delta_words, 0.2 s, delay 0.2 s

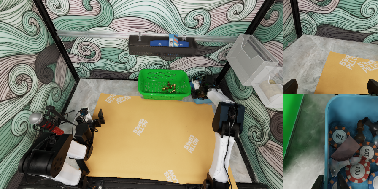R 393 772 636, -4 82 58, 98 -8 17, 20. L -283 694 427, -10 12 99, 99 -8 11, 94. Camera 814, 1 78 63, 100 -1 0

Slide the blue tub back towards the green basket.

R left 2 up 20 near 14 tipleft 2 close 1 L right 0 tipaway 0
